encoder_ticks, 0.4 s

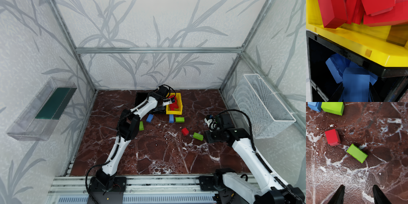R joints 7 57 44 -52 -2 -6, 229 -276 138, 41 9 -91, 21 -98 0, 41. L joints -33 142 126 -45 -13 51, 518 5 76, 52 -7 -85, -85 -18 -50, 31. Camera -122 55 884, 64 0 -77, -1 -100 0
2123,2692,2553,1451,2022,1978,41,1671,3661,3487,1539,1897,2624,31

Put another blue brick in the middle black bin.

2123,2692,2553,1451,2022,1978,40,1677,3686,3493,1546,1895,2629,0
